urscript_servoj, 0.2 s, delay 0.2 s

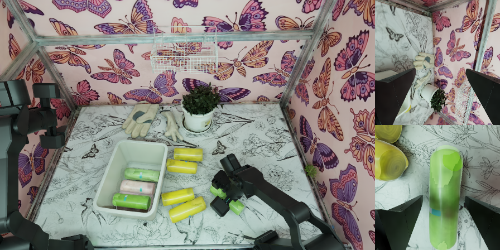R joints 23 75 38 -42 -5 -21, 205 -200 30, 15 15 -98, 70 -71 -1, 69. L joints 10 80 106 -64 9 -82, 357 340 375, 78 -2 -62, 62 -3 78, 86. Camera -121 -52 883, 63 0 -77, -2 -100 -1
servoj([0.4092, 1.3073, 0.6705, -0.7400, -0.0801, -0.3635]) # right
rq_move(49) # right
servoj([0.1748, 1.4042, 1.8457, -1.1201, 0.1547, -1.4300]) # left
rq_move(1) # left

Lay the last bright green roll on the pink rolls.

servoj([0.4131, 1.3152, 0.6648, -0.7278, -0.0769, -0.3557]) # right
rq_move(88) # right
